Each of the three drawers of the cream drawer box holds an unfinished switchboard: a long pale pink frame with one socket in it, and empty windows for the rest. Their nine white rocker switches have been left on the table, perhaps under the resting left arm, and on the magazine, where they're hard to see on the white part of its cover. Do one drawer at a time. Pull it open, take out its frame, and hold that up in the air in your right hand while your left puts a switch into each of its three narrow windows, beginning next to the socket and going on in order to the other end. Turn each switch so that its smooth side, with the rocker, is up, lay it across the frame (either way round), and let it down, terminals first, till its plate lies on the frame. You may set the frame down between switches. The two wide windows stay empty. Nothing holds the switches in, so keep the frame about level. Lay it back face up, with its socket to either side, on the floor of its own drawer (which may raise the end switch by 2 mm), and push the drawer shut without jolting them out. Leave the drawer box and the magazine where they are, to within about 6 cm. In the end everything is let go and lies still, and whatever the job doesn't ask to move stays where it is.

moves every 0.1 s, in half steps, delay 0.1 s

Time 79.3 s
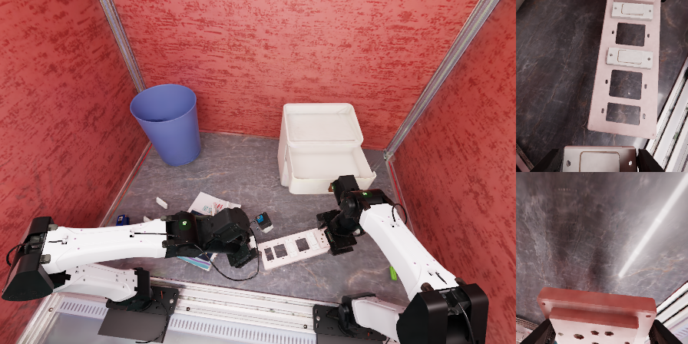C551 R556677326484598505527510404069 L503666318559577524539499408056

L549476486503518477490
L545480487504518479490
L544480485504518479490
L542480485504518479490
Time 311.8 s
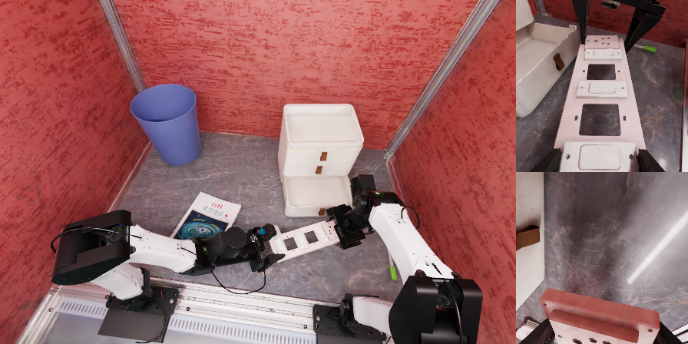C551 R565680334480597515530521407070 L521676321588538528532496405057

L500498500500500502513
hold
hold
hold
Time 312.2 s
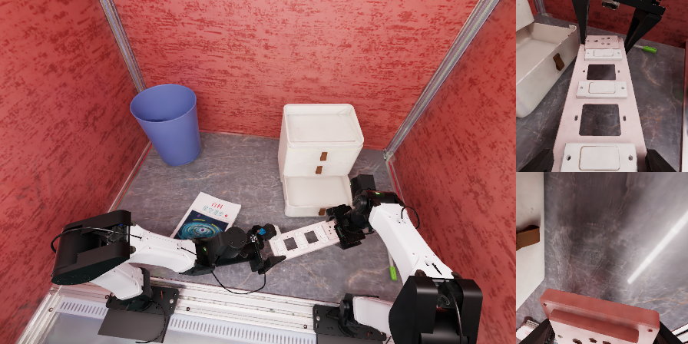C551 R565680334480597515530521407070 L521676321588538528532496405069

L492478501500500500500
L486456500502498498500
L461448513500492498519
L443446527500486500519
L451472524498486504510
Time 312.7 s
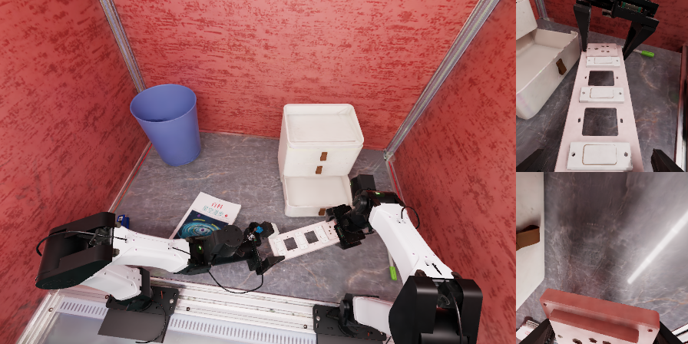C551 R565680334480597515530521407070 L518668321589534530533496406087

L440498535497482508500
L433516542495478511500
L418512556497472508500
L437500544498476504500
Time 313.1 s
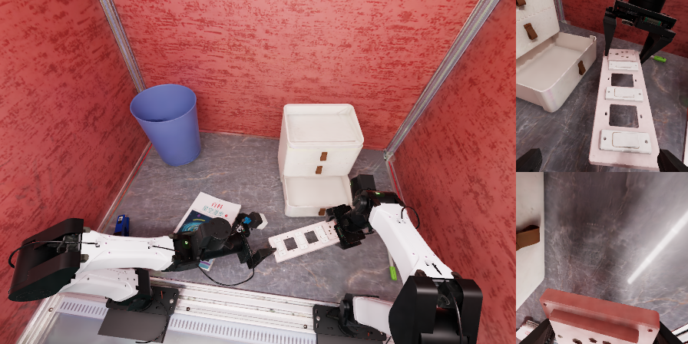C551 R565680334480597515530521407070 L509667328585537538542496410087

L441494543498478504500
L435496546498476504500
L420498556498472504500
L440502539498478504500
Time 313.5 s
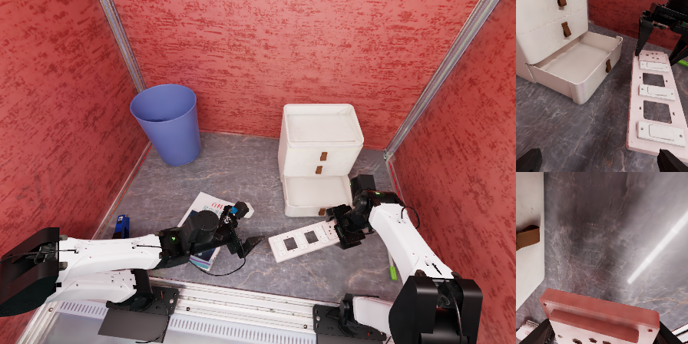C551 R565680334480597515530521407070 L500664335580536548553496415087

L442502537498480504500
L437502542497478504500
L442502537498480504500
R510494517502506500490 L446498533498482502500
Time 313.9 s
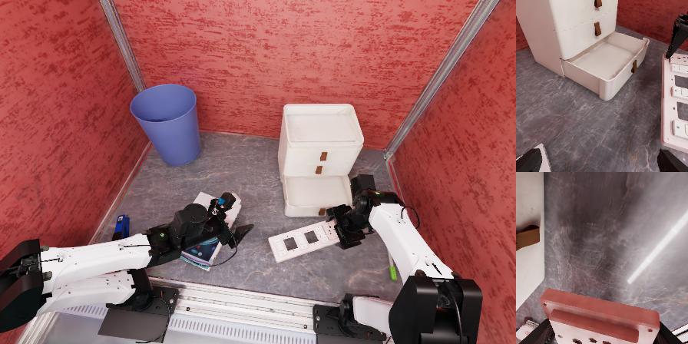C551 R565680334480597515530521407070 L490663343573536558563496423087

R520486532504510500490 L449504528498484504500
R535476556504516500490 L449504528497484504500
R543468573506520497490 L455502526498486504500
R541470570506518497490 L468504516498490504500
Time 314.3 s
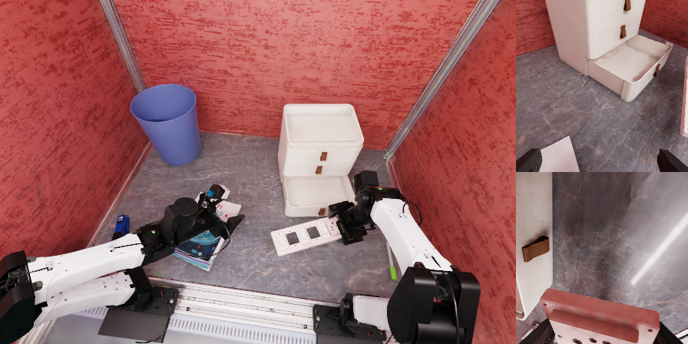C551 R569678341481597518524522405070 L484662348568537564570496429087

R541478570504516498490 L475502511498494502500
R543486573502516496490 L477502511498494502500
R544490577500516496490 L479498511
R542496582500516496490 L477496511500494502500
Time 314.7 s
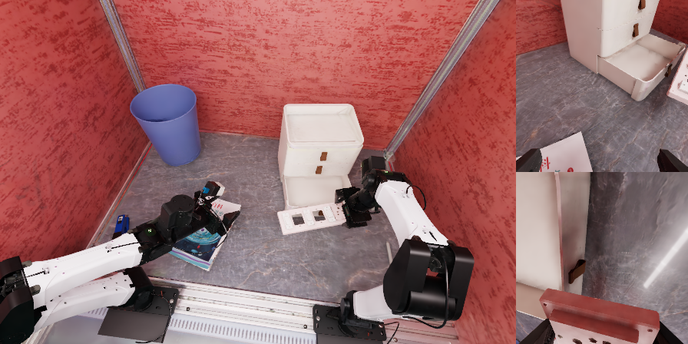C551 R574675352483596520517523404070 L480663350565538566573495432087

R542500582500516496490 L475494513500494502500
R539502576500514496490 L472492516502492500500
R536502568502512496490 L472490517502492500500
R531502555502510496490 L481492510
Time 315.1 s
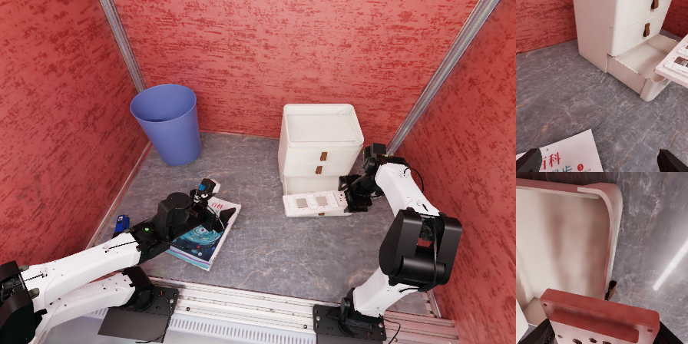C551 R579676364484597520511522403070 L477662353561538569576495435087

R528500549502510496490 L490494503
R523500544502508496490 L496494498
R523502540502508496490 L496494498
R519502524500506496490 L496494500
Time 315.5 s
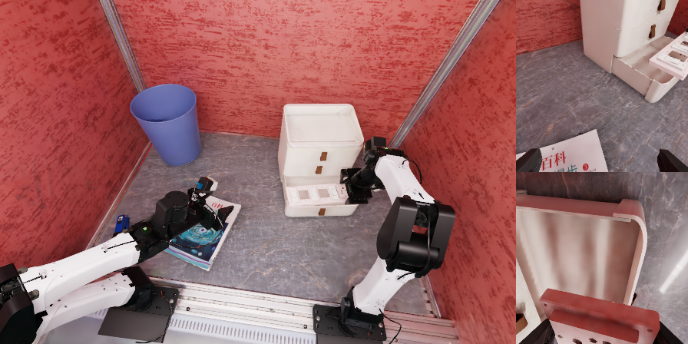C551 R581676371485596522509523403070 L476662353561538570577495436087

R519502522500506496490 L496494500
R517500522500506496490 L498494500
R517500524500506498490 L498496500
R517502522500506498490
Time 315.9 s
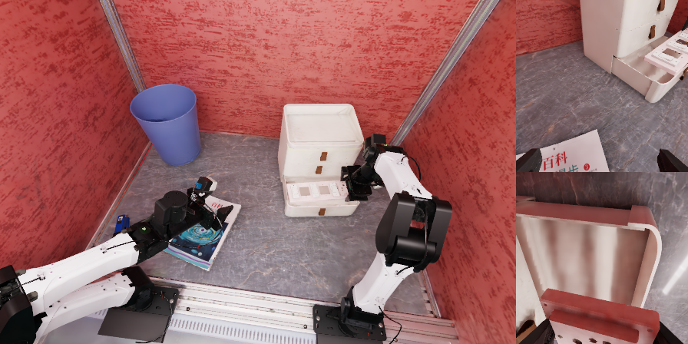C551 R582676374486596522508524403070 L475662353561538570577495436087

R519504520500506498490
R517504520498506496490
R514502518
R514502512
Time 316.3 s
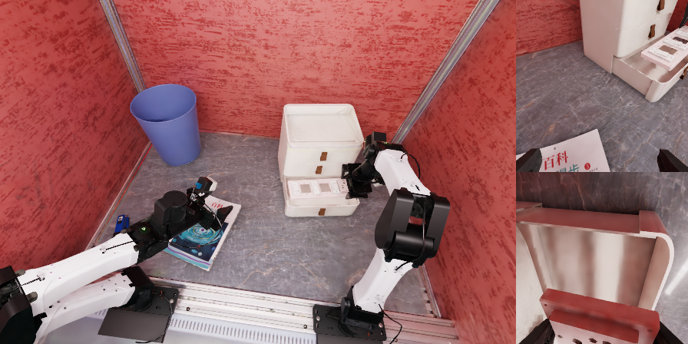C551 R584677377487597522506523403070 L475662353561538570576496436087

R511502505
R508502503
R508502503
R509502505
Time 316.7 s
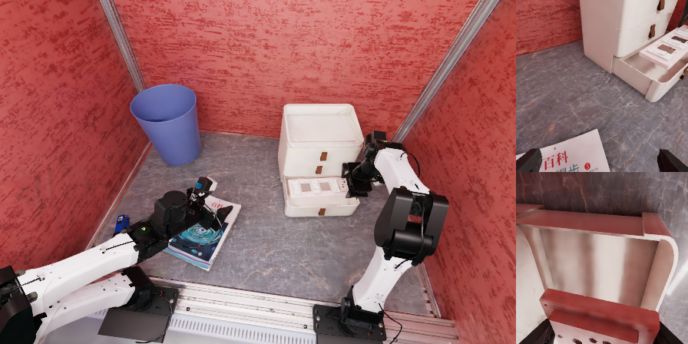C551 R584677377487597522506523403070 L475662353561538570576496436087

R509502505
R506502503
R504500502
hold
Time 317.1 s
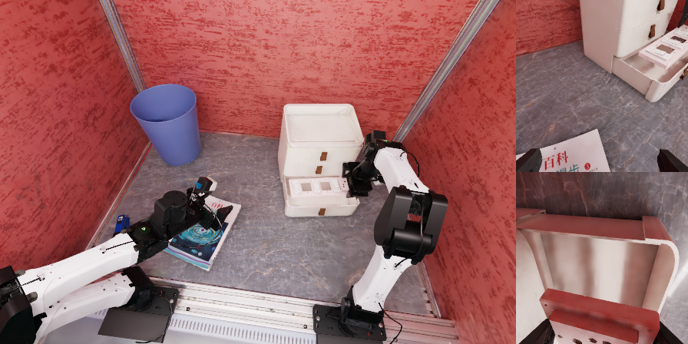C551 R585677378488597522505522403070 L475662353561538570576496436087

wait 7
R500516504
R501532510
R502548516
R502562518502500502490
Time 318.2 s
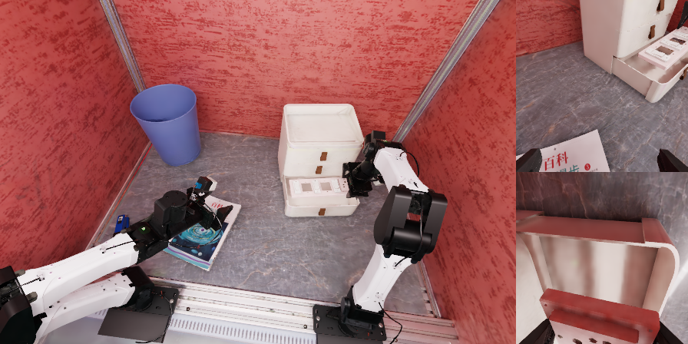C551 R585679379488597521505522403070 L475662353561538570576496436087

R502568518
R502566520
R501558522506502499490
R500552520506502499490
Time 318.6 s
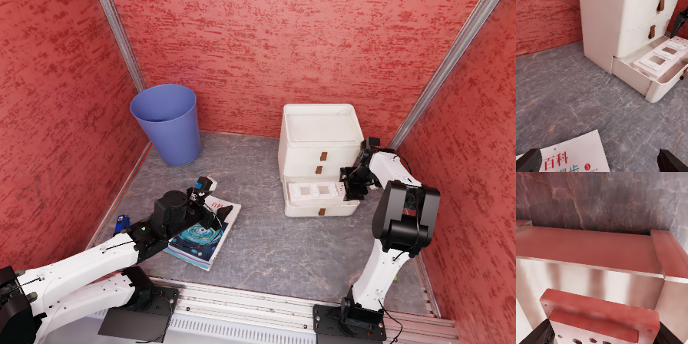C551 R586689381488597521505521402070 L475662353561538570576496436087

R498544516506500497490
R496540517508500497490
R494534515508498497490
R493532511508500497490
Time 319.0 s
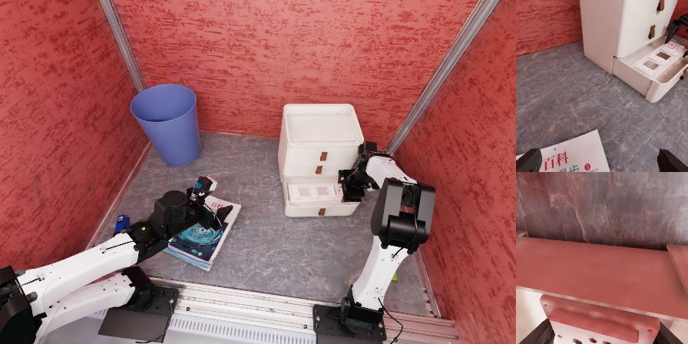C551 R587694383489597523504524403070 L475662353561538570576496436088

R493528511506498497490
R491526509506498497490
R489526509
R489526507
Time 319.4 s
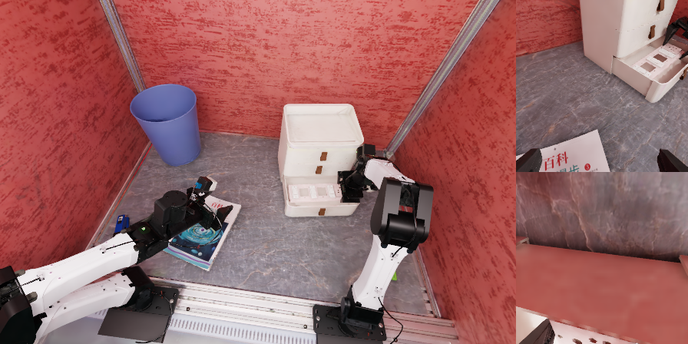C551 R587696385490596526504527404070 L475662353561538570576496436088

R489526505504498500490
R490526503
R490522501
R490516501
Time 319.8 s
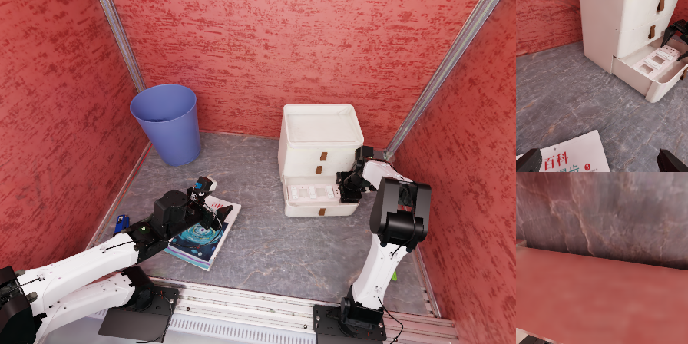C551 R587699385490596527504528404070 L475662353561538570576496436088

R490512501
R490512497
R490512497
R490512497
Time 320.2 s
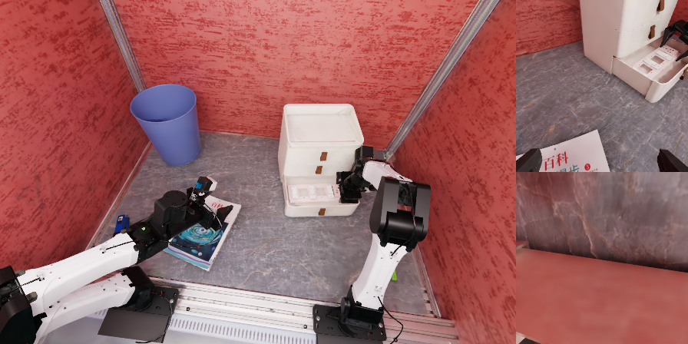C551 R587699386491595528504529404070 L475662353561538570576496436088

R490510497
R494508497
R498504498
hold
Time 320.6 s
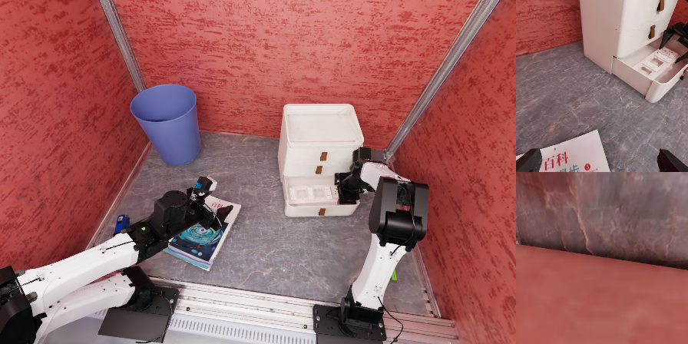C551 R585700385490596528505528404070 L475662353561538570576496436088

hold
hold
hold
hold
R500500500502500500514
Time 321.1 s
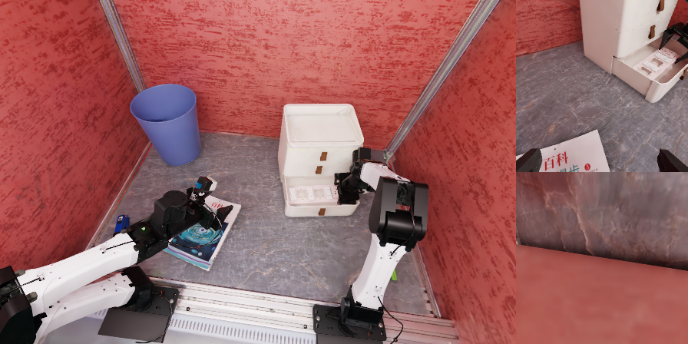C551 R585700386490596528505528404070 L475662353561538570576496436088

R500500500502500500510
R500500500500500500508
hold
hold
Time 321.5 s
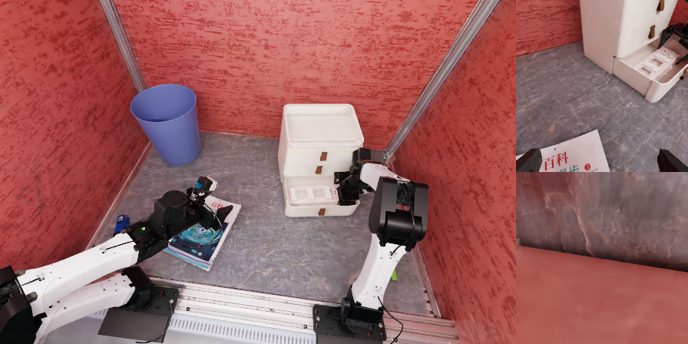C551 R585701386490595528504529404080 L475662353561538570576496436088

hold
R502482498502500498500
R504466498
R505446489
R508426483
R507404475504498498500
R508390469506496497500
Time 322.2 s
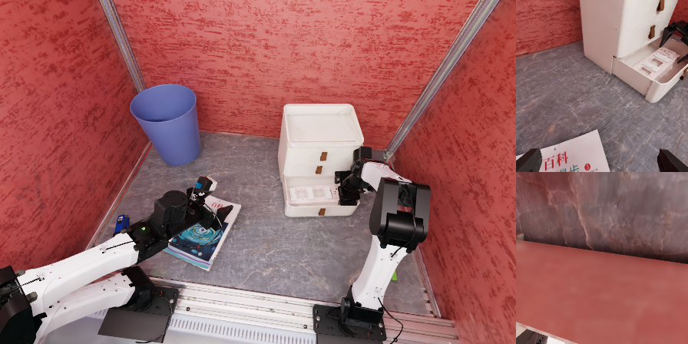C551 R585696384490596528504528404080 L475662353561538570576496436088

R508402467509488493460
R505420461509480491460
R497446460514468486479
R493470457516460482500
